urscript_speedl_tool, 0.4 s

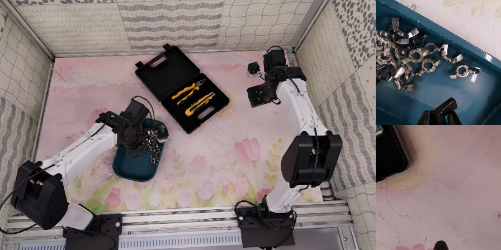R 251 786 424, -8 97 24, 95 1 30, 0. L -166 840 253, 15 99 2, 25 -2 -97, 18. Camera 924, 0 92 38, 100 0 0

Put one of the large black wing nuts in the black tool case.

speedl(in_tool([0.000, 0.000, 0.000, 0.00, 0.00, 0.00]), a=5) # right
rq_move(255) # right
speedl(in_tool([0.001, -0.002, 0.000, 0.00, 0.00, 0.00]), a=5) # left
rq_move(213) # left
